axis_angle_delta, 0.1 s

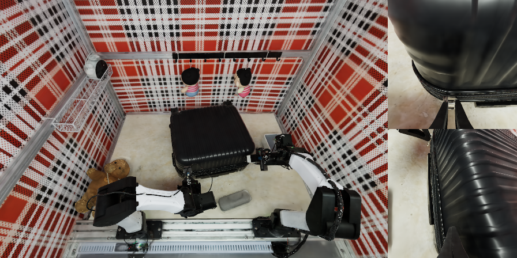R 265 -192 169, 25 81 -53, 90 1 43, 0. L 202 87 110, 88 10 -47, 11 -99 -1, 8. Camera -121 55 878, 64 0 -77, -1 -100 -1

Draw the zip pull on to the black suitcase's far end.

right position: 4.3 -2.0 1.1; rotation: -0.65 -0.76 0.07 8.4
left position: -2.2 -2.5 -0.6; rotation: 0.56 0.83 0.00 4.7; gripper: 0.0
